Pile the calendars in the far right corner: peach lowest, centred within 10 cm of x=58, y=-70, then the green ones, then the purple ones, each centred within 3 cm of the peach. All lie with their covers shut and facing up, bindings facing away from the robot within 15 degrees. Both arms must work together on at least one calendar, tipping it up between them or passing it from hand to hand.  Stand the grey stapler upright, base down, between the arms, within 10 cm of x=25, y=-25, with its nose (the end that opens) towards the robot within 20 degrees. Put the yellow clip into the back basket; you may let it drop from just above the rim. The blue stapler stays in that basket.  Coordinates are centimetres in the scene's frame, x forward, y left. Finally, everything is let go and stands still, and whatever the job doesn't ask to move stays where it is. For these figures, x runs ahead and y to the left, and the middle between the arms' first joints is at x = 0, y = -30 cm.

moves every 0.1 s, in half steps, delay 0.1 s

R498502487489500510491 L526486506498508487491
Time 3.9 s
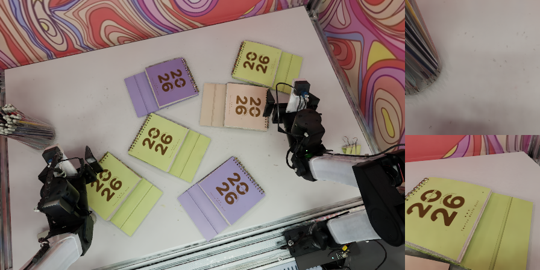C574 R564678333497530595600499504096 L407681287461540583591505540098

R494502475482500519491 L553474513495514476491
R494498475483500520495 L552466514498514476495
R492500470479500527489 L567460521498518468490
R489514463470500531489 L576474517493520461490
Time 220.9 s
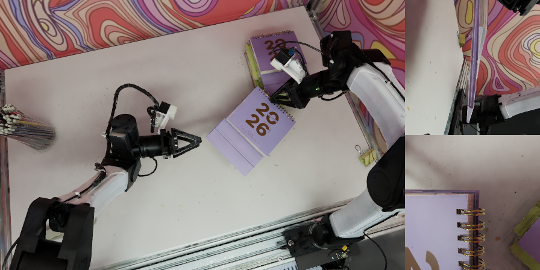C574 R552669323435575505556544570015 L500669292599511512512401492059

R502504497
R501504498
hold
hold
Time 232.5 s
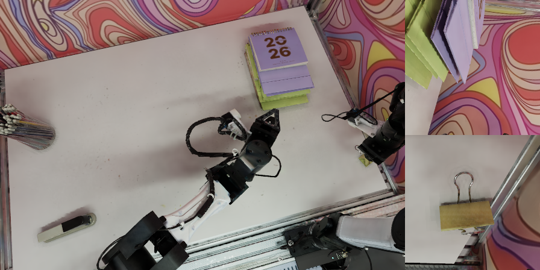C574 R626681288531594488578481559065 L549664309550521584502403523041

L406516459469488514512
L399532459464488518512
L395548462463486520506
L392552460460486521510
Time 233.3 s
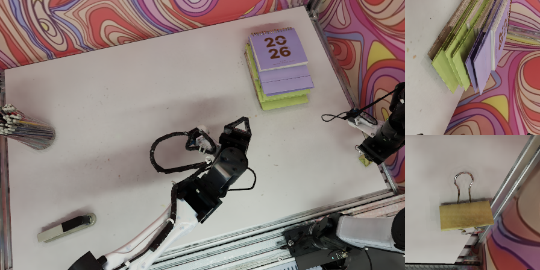C574 R626681287531594488578481559065 L526661299540541582504410543067

L395558445458490520500
L393560442457490521500
L391564436456490520500
L397564435456492520500
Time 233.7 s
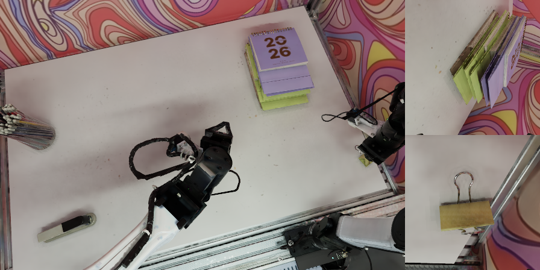C574 R626681287531594488578482559065 L514662295533552578504416554067

L392562432456490520500
L389562428454490519500
L394562428457492519500
L391562425454490519500
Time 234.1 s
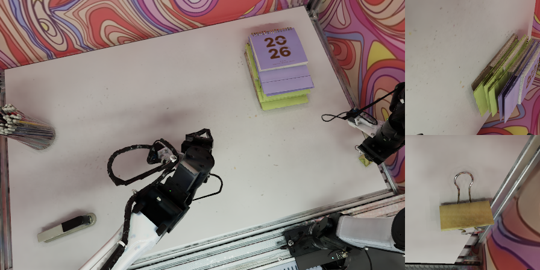C574 R626681287531594488578482559065 L502663290527563573504424565067

L390562422454490519500
L396562420454492519500
L394562417454490519500
L394562412452488518500
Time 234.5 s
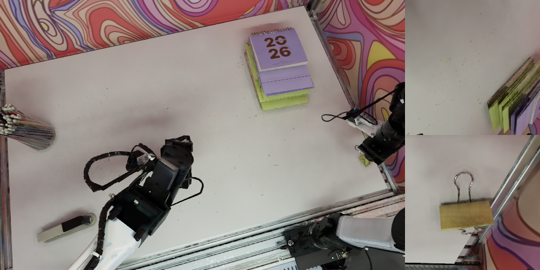C574 R626681287531594488578482559065 L489665286520572566503432573067

L398562413453488517500
L396560409450486517500
L394560403450484517500
L399558404451486516500
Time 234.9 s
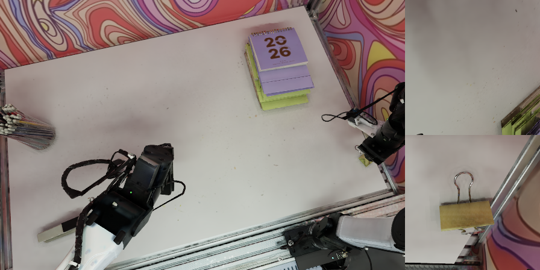C574 R626681287531594488578482559065 L477667280513581558501442581067

L399556399450484515500
L399554395450482515500
L406552396450482515500
L404550391450480515500
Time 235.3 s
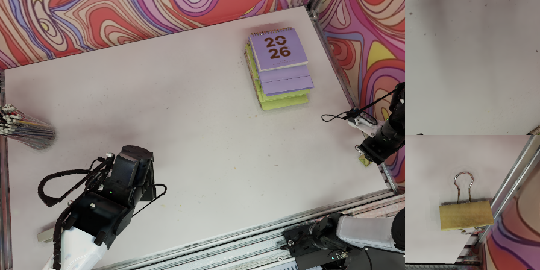C574 R626681287531594488578482559065 L465669274505588548494452588067

L404550388448480514500
L408548388448480514500
L408546384446480513500
L410546380446480513500
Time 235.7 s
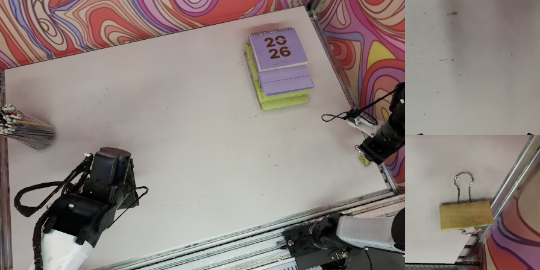C574 R626681287531594488578482559065 L452671268497593537486463592067

L415542383447482511500
L416538381447482511500
L419536381447484511500
L424534381448484509500
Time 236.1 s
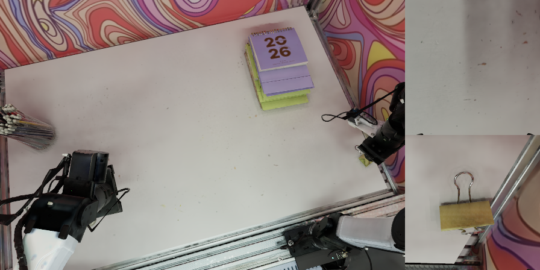C574 R626681287531594488578482559065 L440673261490597524475474593067

L446532394454490508500
L456530398457492507500
L460530402459494506500
L457530403459494506500
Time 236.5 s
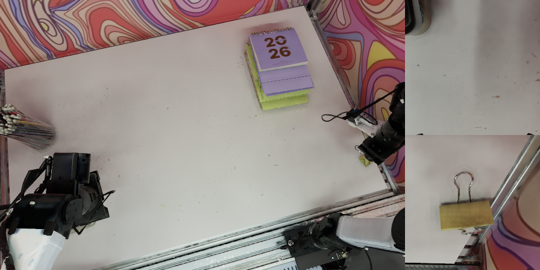C574 R626681287531594488578482559065 L432674256487598515469481593067

L462530406459494506500
L472528409460496505500
L475528411460496505500
L477528412461496503500
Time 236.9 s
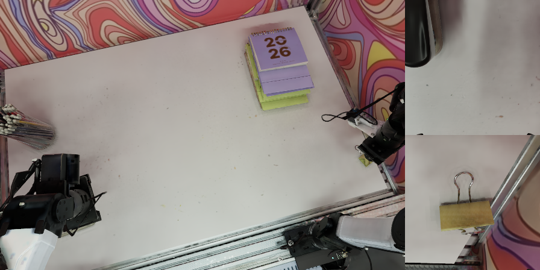C574 R626681287531594488578482559065 L427675254485598511466484593067

L479528413461496503500
L480528412461496503500
L485528415462496501500
L490526418464498502500
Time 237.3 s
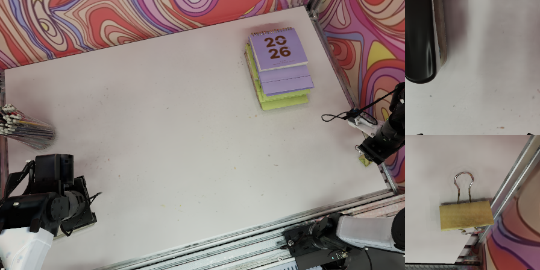C574 R626681287531594488578482559065 L424675252483598508464486592067

L495524421465500500500
L497524422465500500500
L499524423466500499500
L499524423466498499500
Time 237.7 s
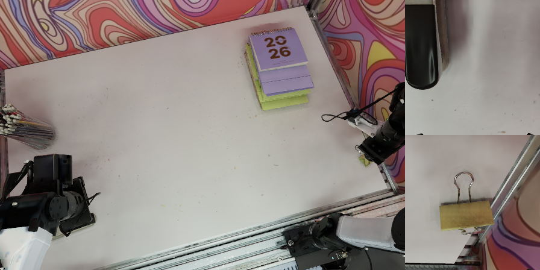C574 R626681287531594488578482559065 L423676251483598507464487592067

L499518430470498499500
L501510447477500500500
L502504462484500500500
L501500475488500500500
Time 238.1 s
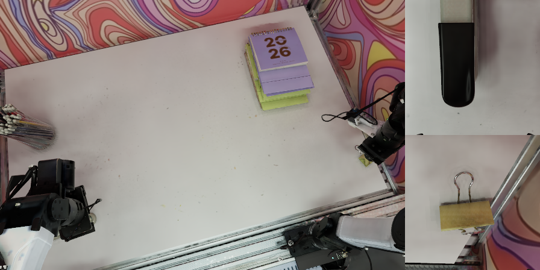C574 R626681287531594488578482559065 L423678244483598497463497593067

L502500485494500499500
L502500492
hold
hold
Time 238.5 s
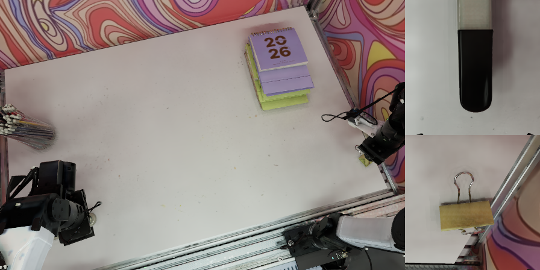C574 R626681287531594488578482559065 L423678242483598492464501593067

hold
hold
R504524498 L476510493
R507548492 L454520484
R511562493 L435528480
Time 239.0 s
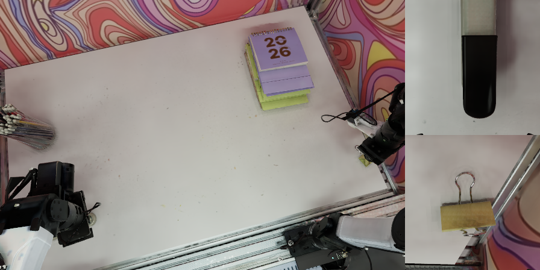C574 R626682287531594487579482559065 L421679240483598491462502593067

R517558503 L433528488506504501500
R519534516507498495500 L452518502508508502500
R518530520509498496500 L458520508510508503500
R518532517509498496500 L462524510510508503500
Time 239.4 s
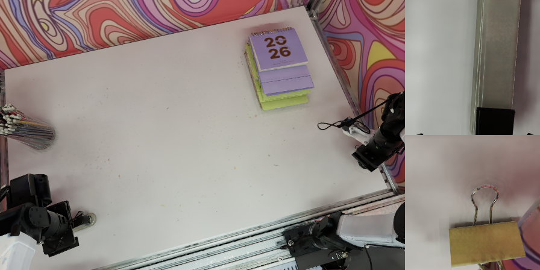C574 R627691284530594485579484559065 L412684235485598488460505591067

R515530511506498497500 L465520508507506504500
R510520511505496499500 L477524512507506504500
R508506514505496499500 L485528517507506504500
R507502516505498499500 L489532515505504503500
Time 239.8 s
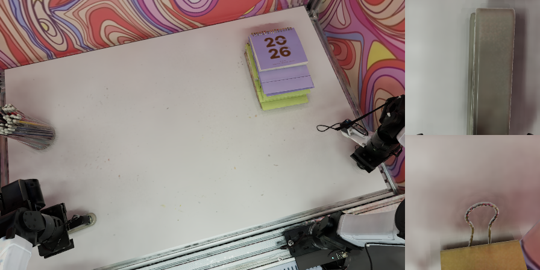C574 R629695284531594486579483559065 L408688234485598490461503592067

R505502512 L489524515505502503500
R504500509 L487518518507502504500
R504500509 L488516516507500504500
R504498509 L489520515
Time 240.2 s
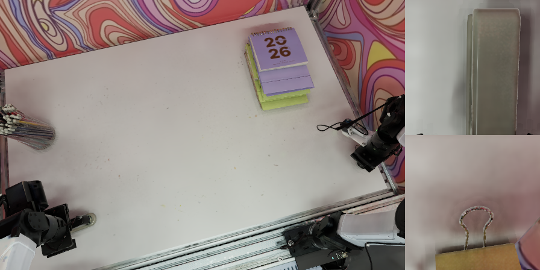C574 R629695285531594487579482559065 L408691234484598491462503593067

R503498506 L490522513
R502498504 L490522513
R502498504 L490518513
L489510515
